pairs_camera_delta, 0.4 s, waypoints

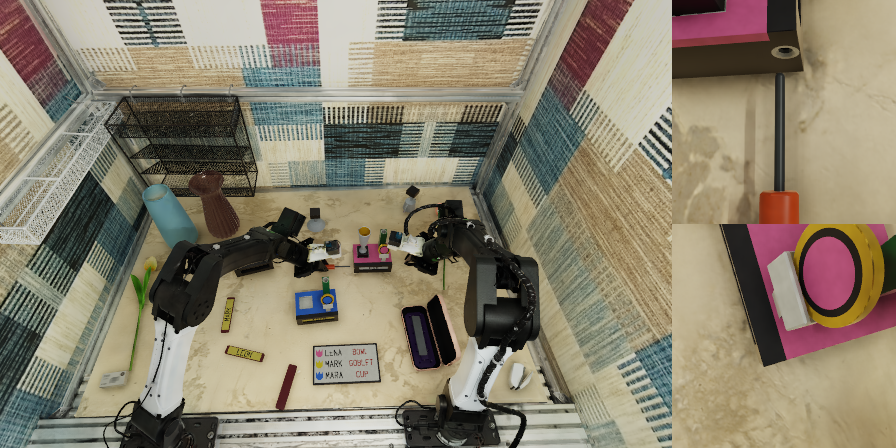R 203 103 954, -42 34 84, 27 -84 47, 10. L -35 123 998, 65 38 66, 2 86 -51, 13. Camera 887, -1 -62 -78

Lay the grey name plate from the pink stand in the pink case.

R: position x=-12 y=+15 z=+48 rotation rx=-8.5 ry=-18.4 rz=-8.1 grip=+1 | L: position x=+0 y=+0 z=+0 rotation rx=+0.1 ry=+0.0 rz=+0.0 grip=-13
